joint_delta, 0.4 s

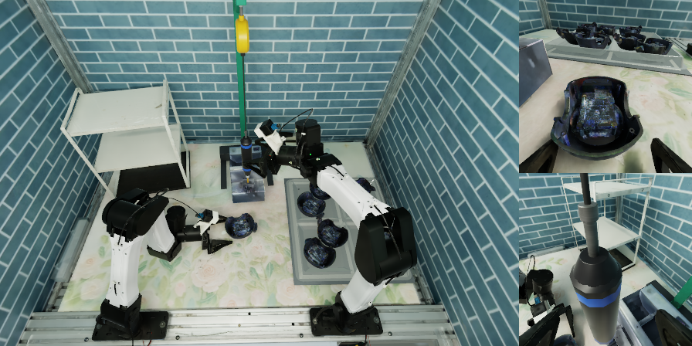R joints 18 94 77 -7 -46 -18, 406 -45 298, 37 88 -28, 92 -39 -1, 91. L joints -19 127 30 75 60 16, 288 49 26, 15 -97 -20, -98 -17 6, 89. Camera -148 -47 896, 62 -2 -78, -2 -100 1

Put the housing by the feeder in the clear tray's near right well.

R488460496308492365501 L624329401390539565501
